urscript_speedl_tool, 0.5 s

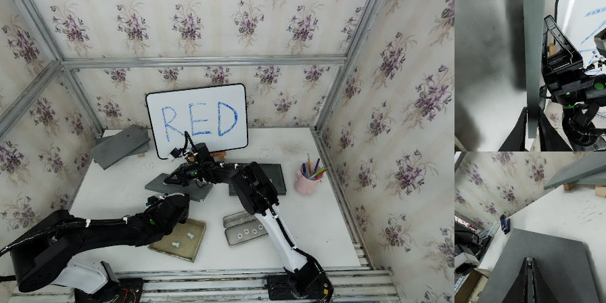R -240 788 522, -95 25 -19, -3 53 85, 4. L -153 778 434, 19 54 82, 13 -84 52, 13. Camera 863, 0 76 65, 100 0 0

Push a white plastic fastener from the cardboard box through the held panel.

speedl(in_tool([-0.017, -0.001, -0.122, 0.00, -0.01, -0.30]), a=5) # right
rq_move(182) # right
speedl(in_tool([0.000, 0.000, 0.000, 0.00, 0.00, 0.00]), a=5) # left
rq_move(255) # left
